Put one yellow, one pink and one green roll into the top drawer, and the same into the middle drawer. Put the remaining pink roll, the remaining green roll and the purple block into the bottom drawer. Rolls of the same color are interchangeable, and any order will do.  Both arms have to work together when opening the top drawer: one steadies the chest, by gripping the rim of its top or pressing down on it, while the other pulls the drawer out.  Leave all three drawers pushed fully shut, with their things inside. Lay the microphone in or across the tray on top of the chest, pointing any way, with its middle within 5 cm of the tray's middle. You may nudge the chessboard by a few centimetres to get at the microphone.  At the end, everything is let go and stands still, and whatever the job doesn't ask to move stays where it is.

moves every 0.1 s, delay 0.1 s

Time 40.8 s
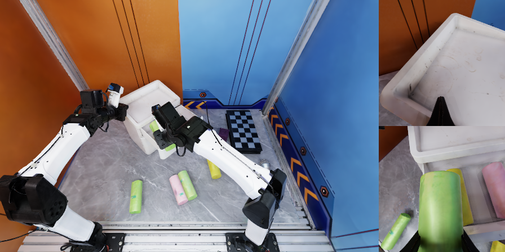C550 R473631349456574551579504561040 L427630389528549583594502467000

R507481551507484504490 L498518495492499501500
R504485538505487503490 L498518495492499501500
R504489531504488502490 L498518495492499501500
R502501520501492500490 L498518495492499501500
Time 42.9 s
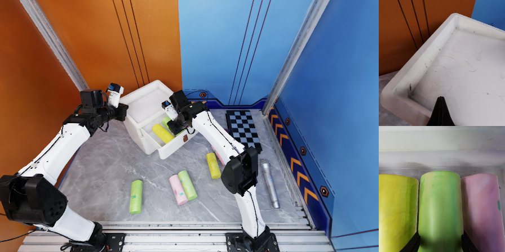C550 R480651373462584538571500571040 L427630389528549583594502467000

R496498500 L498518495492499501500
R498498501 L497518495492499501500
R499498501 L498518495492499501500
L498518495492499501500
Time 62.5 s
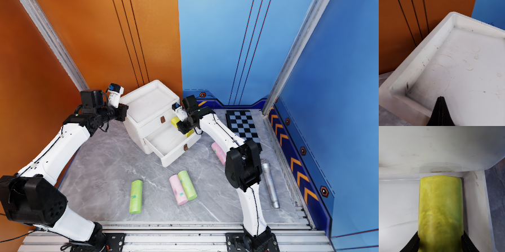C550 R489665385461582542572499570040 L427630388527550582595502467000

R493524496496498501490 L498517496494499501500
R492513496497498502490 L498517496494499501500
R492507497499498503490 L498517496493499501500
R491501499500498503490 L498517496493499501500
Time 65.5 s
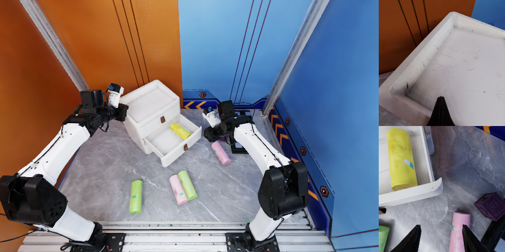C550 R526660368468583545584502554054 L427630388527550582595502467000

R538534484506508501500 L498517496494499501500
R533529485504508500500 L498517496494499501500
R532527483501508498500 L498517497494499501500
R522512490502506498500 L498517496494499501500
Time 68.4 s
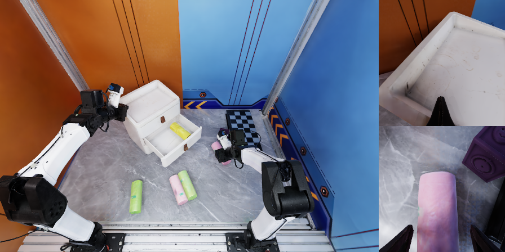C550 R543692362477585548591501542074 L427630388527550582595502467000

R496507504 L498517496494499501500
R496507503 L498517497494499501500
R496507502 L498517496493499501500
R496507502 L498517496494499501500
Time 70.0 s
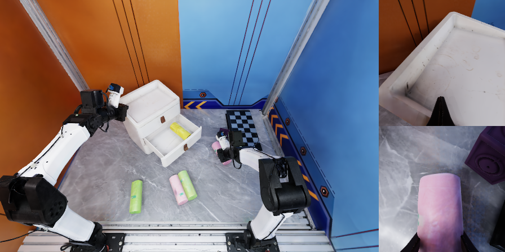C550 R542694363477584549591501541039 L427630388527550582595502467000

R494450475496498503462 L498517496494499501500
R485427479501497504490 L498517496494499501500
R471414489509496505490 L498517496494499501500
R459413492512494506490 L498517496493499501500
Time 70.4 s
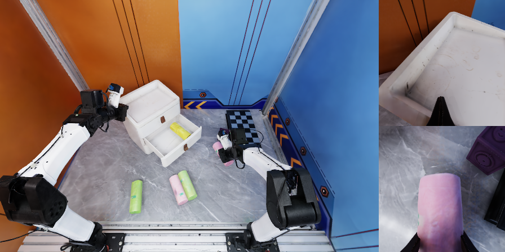C550 R541682357476585546591502542039 L427630388527550582595502467000

R450425491510494505490 L498517496494499501500
R448434492507495503490 L498517496494499501500
R442444497505495501490 L498517496494499501500
R437451501503494501490 L498517496493499501500
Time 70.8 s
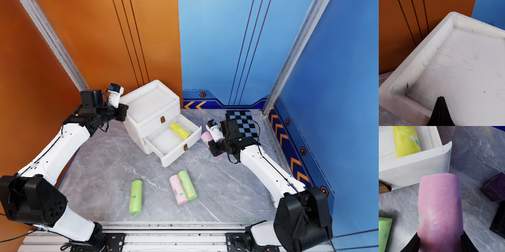C550 R523660355467578553585501552039 L427630388527550582595502467000

R431467506499494498490 L498517496493499501500
R428484509494494496490 L498517496494499501500
R428494510492494493490 L498517496494499501500
R430497510492495493490 L498517496494499501500
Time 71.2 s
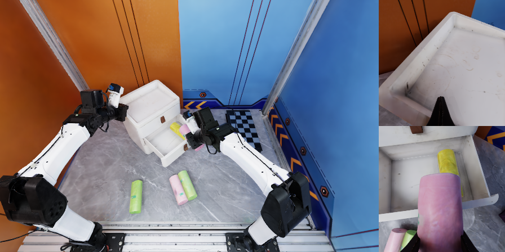C550 R497650358462579548578500562039 L427630388527550582595502467000

R441495510494496494490 L498517496494499501500
R450494508495497495490 L498517496494499501500
R462495508497498497490 L499517496494499501500
R468496509500499498490 L499517496493499501500
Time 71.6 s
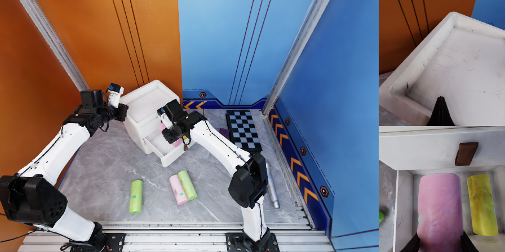C550 R474650362462583540573500569039 L427630388527550582595502467000

R476504508501499500490 L498517496494499501500
R480511509503500501490 L497517497494499501500
R488518507503500502490 L498517497494499501500
R492522508504501503490 L498517496494499501500
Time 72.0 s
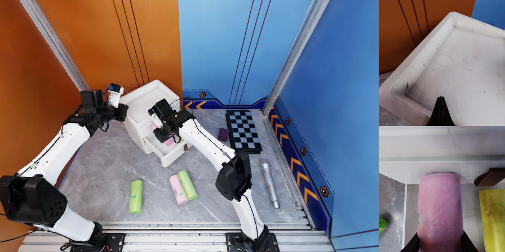C550 R466653364462584539571500570039 L427630388527550582595502467000

R496526506503501502490 L498517496494499501500
R498519505504500504490 L498517496494499501500
R497510506506500505490 L498517496494499501500
R498508506507500506490 L498517496494499501500
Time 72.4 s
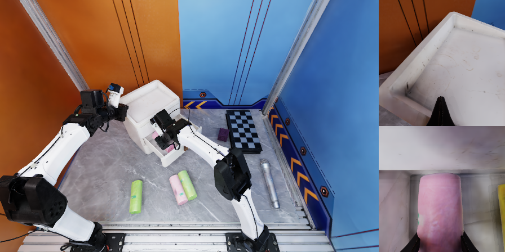C550 R467669363465587536571500570039 L427630388527550582595502467000

R500501503506499506490 L498517496493499501500
R504504498502499503490 L498517497494499501500
R504502497 L498517496494499501500
R503502497 L498517496494499501500
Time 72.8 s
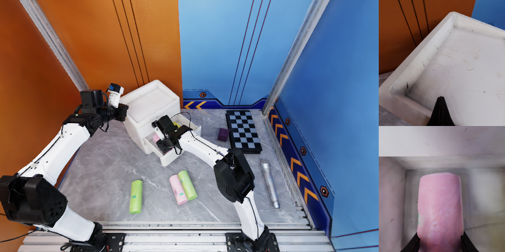C550 R466673363462584539571500571039 L427630388527550582595502467000

R503503497 L498517496494499501500
R503502497 L498517496494499501500
R503503496 L498517496494499501500
R503502496 L498517496494499501500
R502502496 L498517496494499501500
R502502496 L498517496494499501500
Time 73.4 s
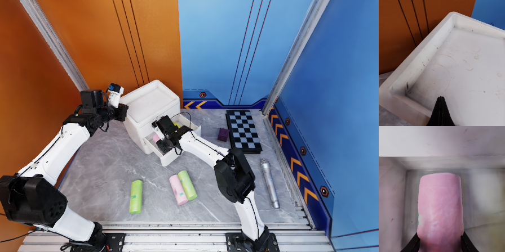C550 R466673363461583539571500571039 L427630388527550582595502467000

R502503496 L498517496493499501500
R502503496 L499517496494499501500
R502502497 L498517496494499501500
R502502497 L498517496494499501500
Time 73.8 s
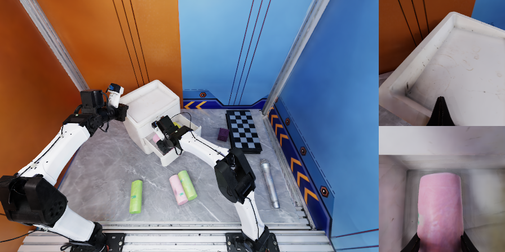C550 R466673363461583539570500571039 L427630388527550582595502467000

R502502498 L498517497494499501500
R501502498 L498517496494499501500
R501502498 L498517496493499501500
R501502498 L498517497494499501500
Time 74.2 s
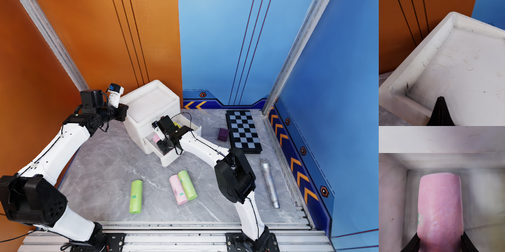C550 R467673363461584538570500571039 L427630388527550582595502467000

L498517496494499501500
L498517496494499501500
L498517497494499501500
L498517496493499501500
R500501500500500500517 L498517496494499501500
R501500500500500500517 L498517497494499501500
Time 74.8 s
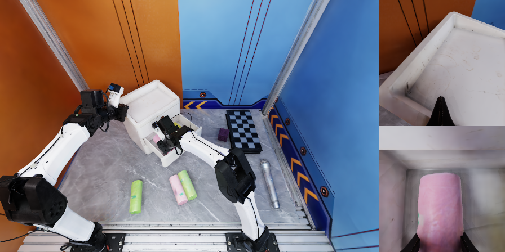C550 R467673362461584538570500571039 L427630388527550582595502467000

R507488496497501497516 L498517496494499501500
R512472495496504494500 L498517497494499501500
R510449493498508495500 L498517497494499501500
R506433493502513497500 L498517497494499501500
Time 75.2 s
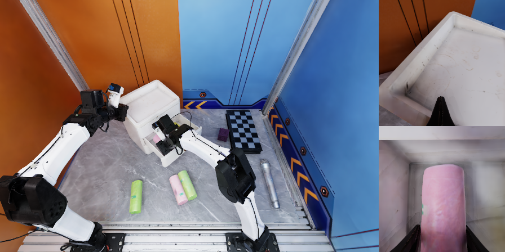C550 R469671360464587533570502571054 L427630388527550582595502467000

R493430486508519502500 L498517497494499501500
R482433475511522505500 L498517497494499501500
R472448462513525508500 L498517497494499501500
R466452459516527512500 L499517497494499501500
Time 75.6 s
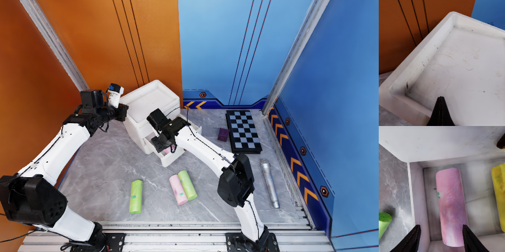C550 R466657352471588538579500562054 L427630388527550582595502467000

R466469458517529515500 L499517497494499501500
R467487458517529515500 L498517497494499501500
R472509459515529513500 L497517497494499501500
R474518460514528511500 L498517497494499501500
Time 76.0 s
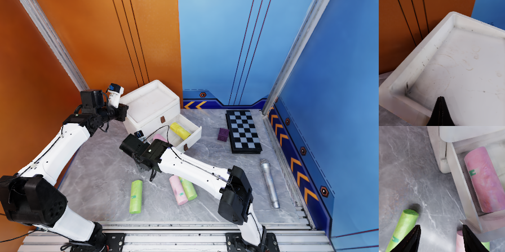C550 R455657330477584549588497547054 L427630388527550582595502467000

R476523461514527509500 L498517497494499501500
R476528462513526507500 L498517497494499501500
R478531466512523505500 L498517497494499501500
R479527470512521505500 L498517497494499501500
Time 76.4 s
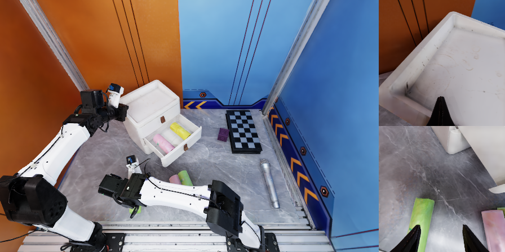C550 R448669311487581557595494530054 L427630388527550582595502467000

R474514476510515508500 L499517497494499501500
R479498490509511510500 L498517497494499501500
R485489502508508509500 L498517497494499501500
R491484509508506508500 L498517497494499501500
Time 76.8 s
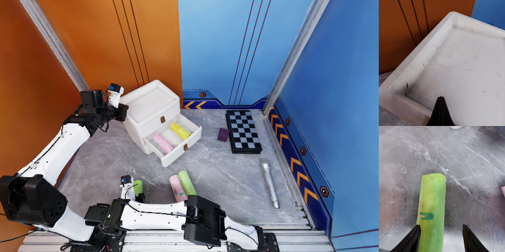C550 R443680300493580560598493520054 L427630388527550582595502467000

R491484512508505507500 L498517497494499501500
R491487512508504506500 L498517497494499501500
R491487511508503505500 L498517497494499501500
R492489510507502504500 L498517497494499501500
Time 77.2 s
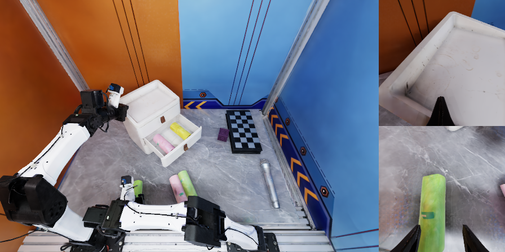C550 R443678300493578562599496517054 L427630388527550582595502467000

R494493508505501503500 L498517497494499501500
R497497505503501502500 L498517497494499501500
R497499503 L498517497494499501500
R498500501 L498517497494499501500
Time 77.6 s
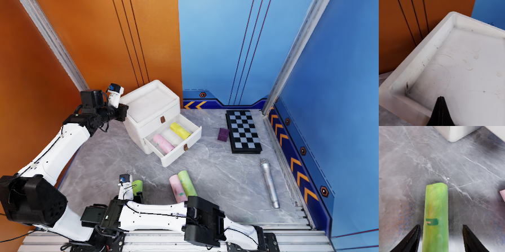C550 R441676302492575566599498515054 L427630388527550582595502467000

R499501500 L498517497494499501500
L498517497494499501500
L498517497494499501500
L498517497494499501500
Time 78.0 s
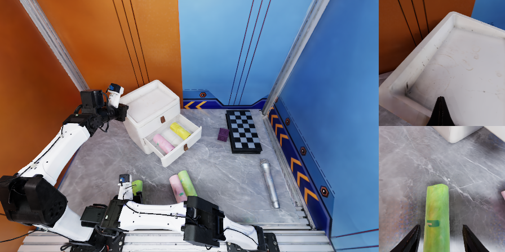C550 R441676303491574567599498515054 L427630388527550582595502467000

L498517497494499501500
R489508498497498511520 L499517497494499501500
R478516496494497522520 L499517497494499501500
R480526498493496524511 L498517497494499501500
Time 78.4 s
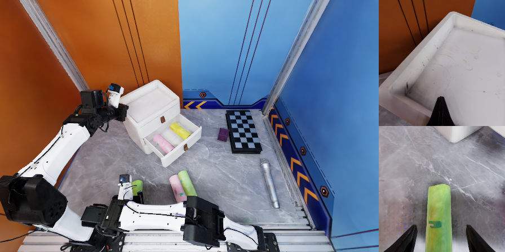C550 R440679303490574566599501515068 L427630388527550582595502467000

R480521499493496525500 L497517497494499501500
R479512502495496521500 L498517497494499501500
R480508504497496515500 L498517497494499501500
R486504505499498509500 L499517497494499501500
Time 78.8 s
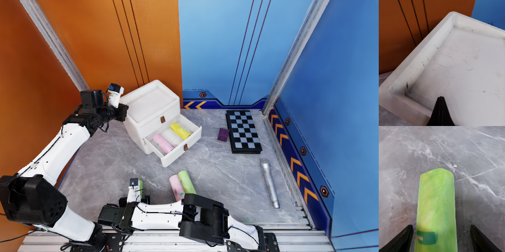C550 R440692304479575562598515514074 L427630388527550582595502467000

R495506505501500503500 L498517497494499501500
R501508502 L498517497494499501500
R503509500 L498517497494499501500
R503508500 L498517497494499501500
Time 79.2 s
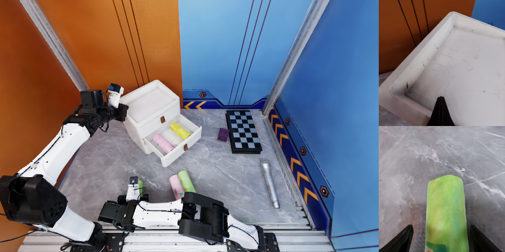C550 R437692306475574563597521514074 L427630388527550582595502467000

R503507500 L498517497494499501500
R503507499 L498517497494499501500
R503507499 L498517497494499501500
R502505500 L498517497494499501500
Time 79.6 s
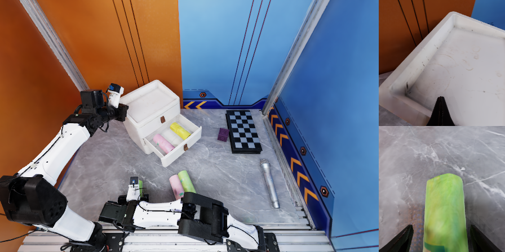C550 R437693306476574563597520514074 L427630388527550582595502467000

R501502500 L498517497494499501500
L498517497494499501500
L498517497494499501500
L498517497494499501500
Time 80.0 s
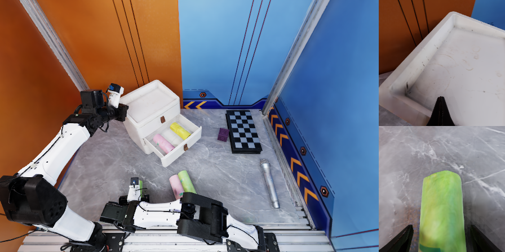C550 R438694306476574563597519514074 L427630388527550582595502467000

R500499500500499500460 L498517497494499501500
R500498499500499500460 L498517497494499501500
R500498499500500500460 L498517497494499501500
R500498499500500501461 L499517497494499501500
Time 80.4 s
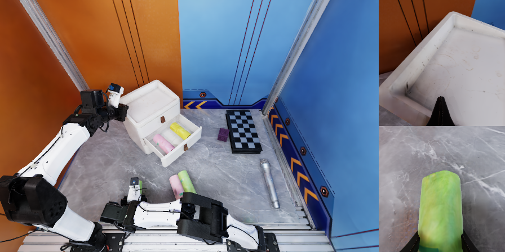C550 R438694306476574563597519515039 L427630388527550582595502467000

R507485493499499498463 L498517497494499501500
R515472487498498496463 L498517497494499501500
R519454489498493495463 L498517497494499501500
R518437494497487496490 L498517497494499501500
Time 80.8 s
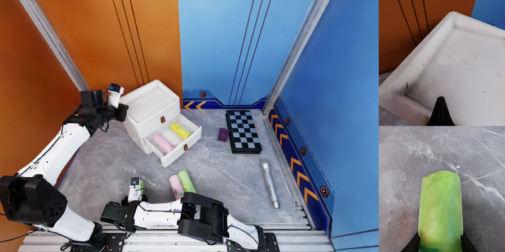C550 R440693305479575563598515515039 L427630388527550582595502467000

R518426512498481498490 L498517497494499501500
R520426527498476497490 L498517497494499501500
R528434543499475495490 L499517497494499501500
R530440547500473493490 L498517497494499501500
